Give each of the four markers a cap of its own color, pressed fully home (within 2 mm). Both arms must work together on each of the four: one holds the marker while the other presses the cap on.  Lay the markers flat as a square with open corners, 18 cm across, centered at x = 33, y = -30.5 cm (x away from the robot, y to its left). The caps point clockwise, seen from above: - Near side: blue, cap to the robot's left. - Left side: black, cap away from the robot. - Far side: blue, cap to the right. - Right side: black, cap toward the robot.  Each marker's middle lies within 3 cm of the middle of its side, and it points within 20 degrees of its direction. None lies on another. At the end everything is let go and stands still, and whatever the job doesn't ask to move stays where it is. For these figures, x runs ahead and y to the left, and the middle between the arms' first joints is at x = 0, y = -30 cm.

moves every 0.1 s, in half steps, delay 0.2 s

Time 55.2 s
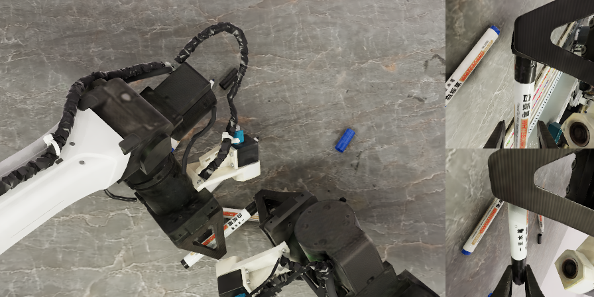C577 R511669273455568557456427553013 L494669257545571446546429446032

R502504498 L497500496
R502504498
R500504498
R499504496
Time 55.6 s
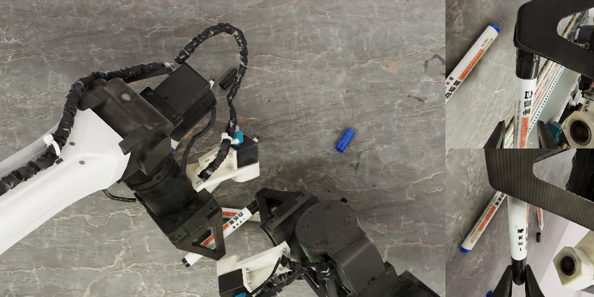C577 R511669273455568558456427552013 L494669257545571445547429447032

R500504498
R500504498
R500504498
R502504498
R502504498
R500504498
R500502498
hold
R497502496498498502490 L488480518
R493500493498496502490 L479458537504500497500
R491500493498496502490 L479454541503500496500
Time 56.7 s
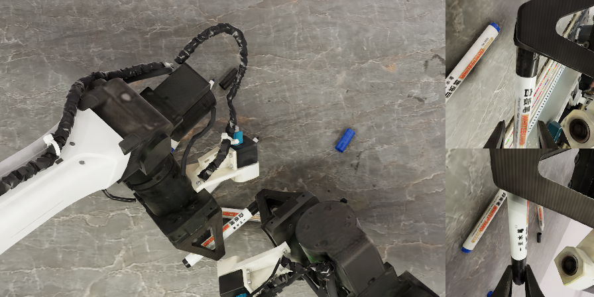C577 R511669273455568558456427552013 L494669257544571445547429447032

R499502494494512499490 L484476550508498497500
R507506495490528497490 L486502548508500503500
R518508496485542494490 L489520556513496510500
R528506500483552492490 L491526568520494516500
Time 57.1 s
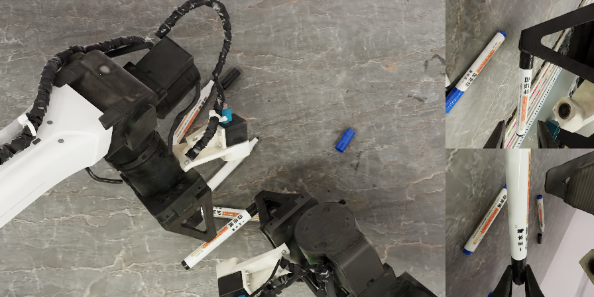C577 R511670271458570558458429556013 L491665264545573448549431446032

R533502504481558492490 L491526572527490519500
R536506501479560491490 L494524577529488520500
R542510497477560491490 L493526582529484522500
R544512494477560491490 L493528586529484522500
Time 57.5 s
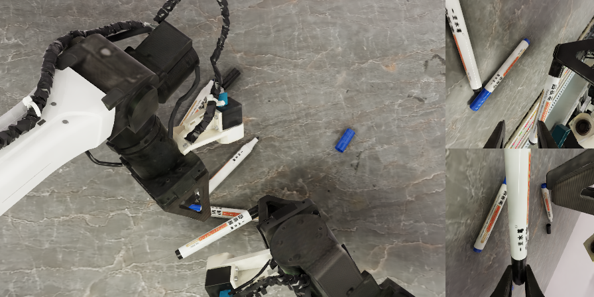C577 R513669271471574560469433568013 L489668271540580456555440442032

R545510492477562491490 L491530584529482524500
R543510490477560491490 L493528584529482524500
R543510486477560493490 L492526580529482524500
R545510486477560493490 L494522577529482524500
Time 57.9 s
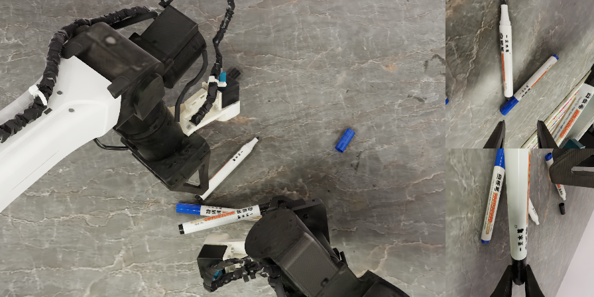C577 R517670271488581558488441580013 L488672280532589468566455440032

R544510484477560493490 L493520573527482525500
R544508484477560493490 L497518569528484527500
R546508482477558495490 L498518565528484527500
R548508482477558495490 L498516561528484527500
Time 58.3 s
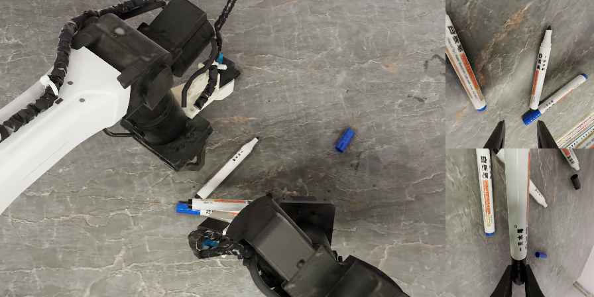C577 R520671270502586551510450586013 L486676289522595480575470441032

R548510482477558497490 L499514553526484527500
R548510484477560497490 L499512553525484525500
R544514484478558499490 L499512551523486521500
R538516483476558501490 L496512547519488520500
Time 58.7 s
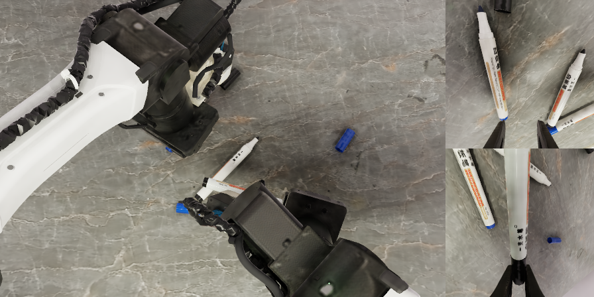C577 R525671269512590541534457584013 L485679295510599491582487444032

R528518486476556503490 L498510543516490516500
R521520491476556505490 L499508540514492512500
R511520492477556507490 L502504530509494507500
R505520493477556507490 L503500522507496505500
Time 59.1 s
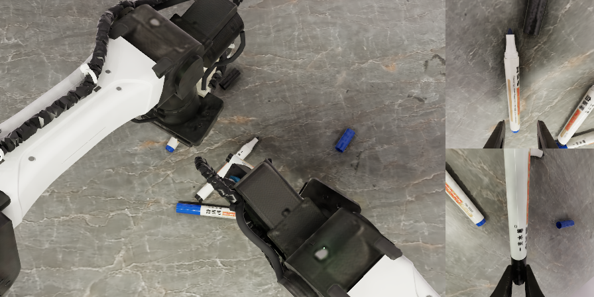C577 R527673270517594530557466575013 L484681300502600497585496447032

R501520492477556507490 L504498516506498503500
R499518492479556509490 L504498514506498501500
R501518490479556509490 L504498514506498501500
R501518490479556509490 L504498514
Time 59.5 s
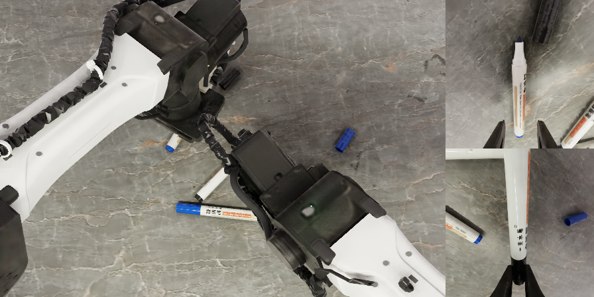C577 R526676272516597520577475559013 L484682301501600497586498448032

R499518490479556511490 L506498513
R497520490481556511490 L505498509
R497518490481556511490 L505500505
R495518491483556510490
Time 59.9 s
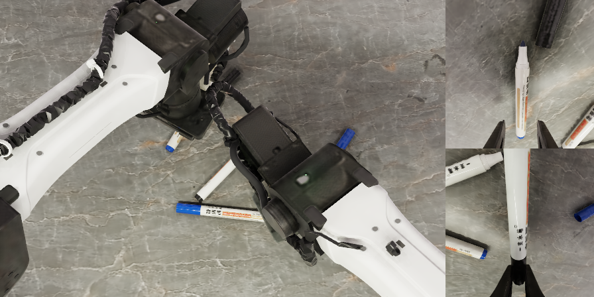C577 R524679274511599510593486535013 L484681302500600500586500449032

R495520493483556512490
R495522493486556514490
R497524492488556514490
R499526492490556513490
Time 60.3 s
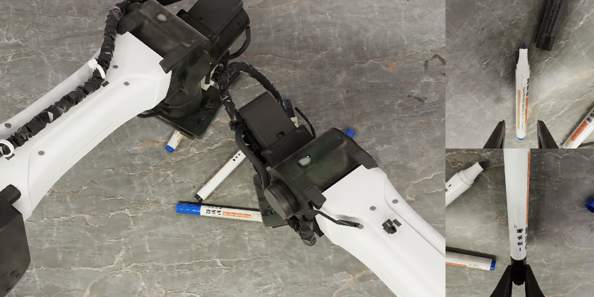C577 R522681275503600505599496510013 L484681302500600500586500449032

R502526486489540508490
R508528483488526502490
R508526483488514500490
R510526483489508495490
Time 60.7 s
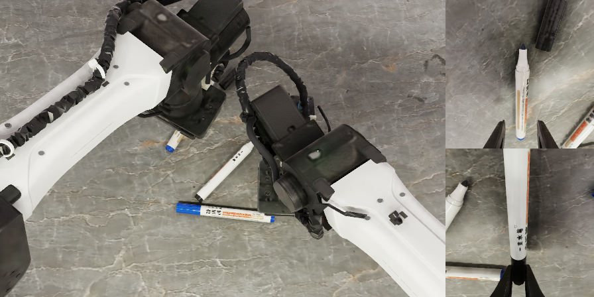C577 R521683275497600504600503492013 L485681302500600500586500449032

R512530482487506494490
R514532480487504494490
R514530480487504494490
R516524480487502494490
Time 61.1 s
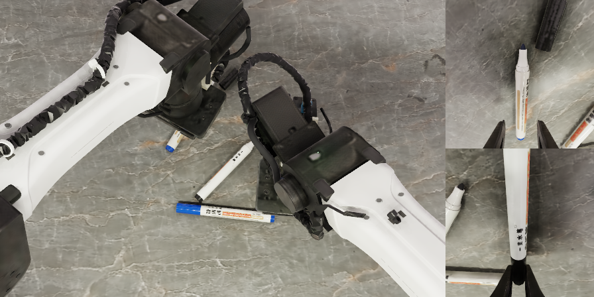C577 R520685276496600504599504491013 L485681302500600500586500449032

R514518482489502493490
R516516482489502491490
R516516480489502491490
R515516478487502492490
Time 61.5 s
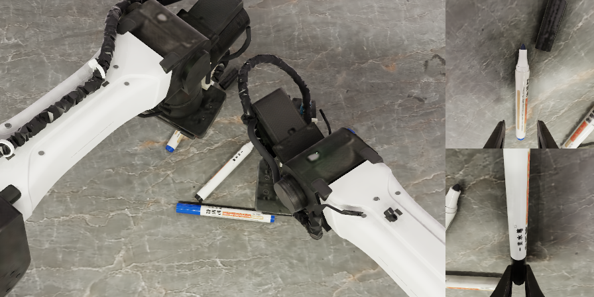C577 R520686276496600505599505490013 L485681302500600500586500449032

R514514482489502491490
R512510484491502493490
R509504489496502497490
R505498495
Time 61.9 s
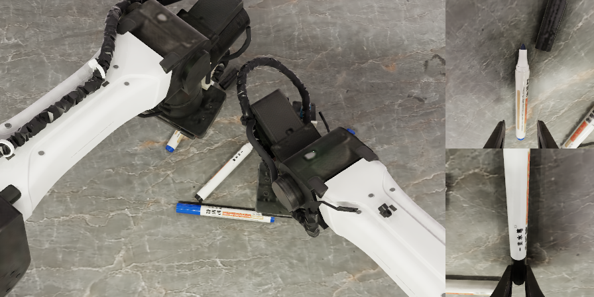C577 R521688274498600501599502490013 L485681302500600500586500449032

R504498497
R504498497
R504498497
R504498497
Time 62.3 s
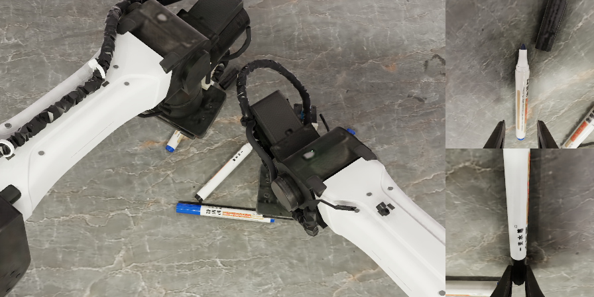C577 R521688274498600500599502489013 L485681302500600500586500449032

R504498497
R504498497
R502498498
R502498498
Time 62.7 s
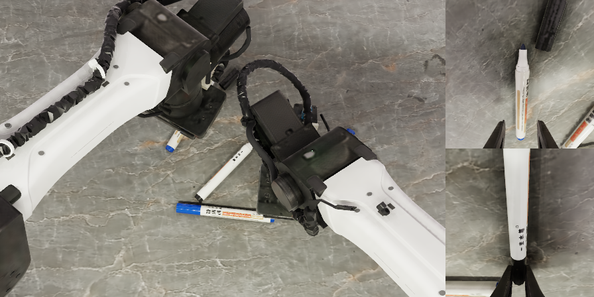C577 R521688274499600500599501489013 L485681302500600500586500449032

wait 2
R502498498500500498522
R502498498500500500522
R500498500500500500519
R493496509
R491494511
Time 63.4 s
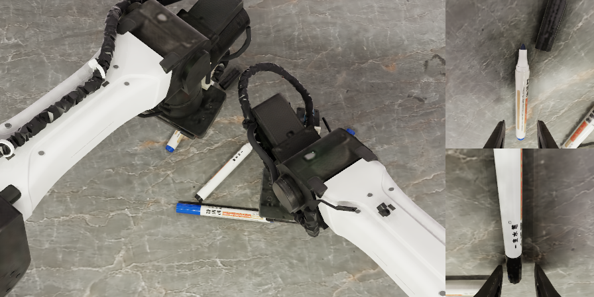C577 R523688272500600498599499489034 L485681302500600500586500449032

R491494511
R491476511 L500506500
R491458511 L502512500
R496444515504502503500 L502520500
R502438514502506502500 L500528498
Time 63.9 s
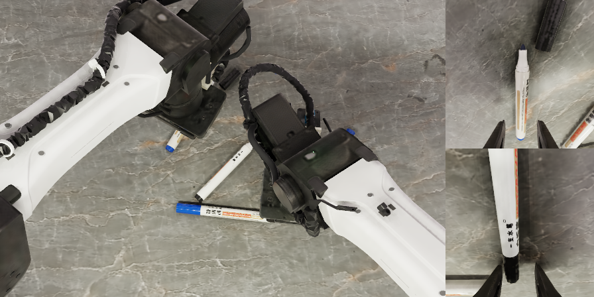C577 R522687273500600498599500489034 L485681303500600500586500449032

R517450520500512500500 L497534496
R527464525498518500500 L495536493
R536480532498522498500 L493534491
R537488534498522498500 L493530491
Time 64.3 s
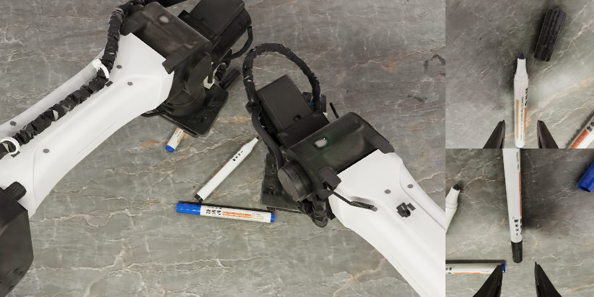C577 R524679277499600500599501484034 L486684303501600501586500449032

R535494538498522498500 L495522491
R535504538498520498500 L495518491
R533514538496520499500 L493514491
R533518536496522499500 L492514489
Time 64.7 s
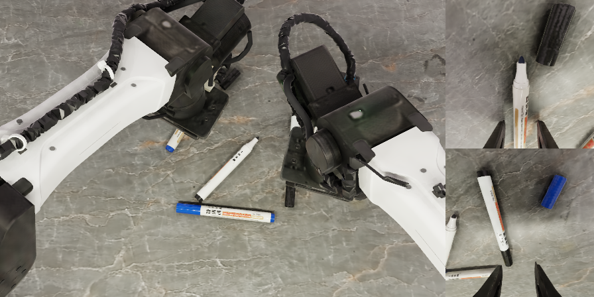C577 R530675283498600502596502471034 L486686304501600501586500449032

R527518535496522499500 L491514489
R525518533496522499500 L491514489
R522520531496522499500 L493512491
R522522529496522499500 L495508495
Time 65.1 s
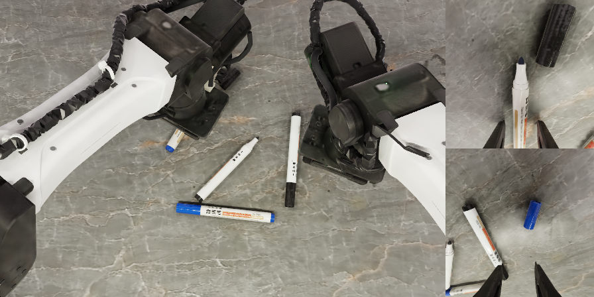C577 R536677289499600502591502459034 L485687303501600500586500449032

R522522527496522499500 L498504498
R519522526496520499500
R513518519496514499500
R510518515496512501500
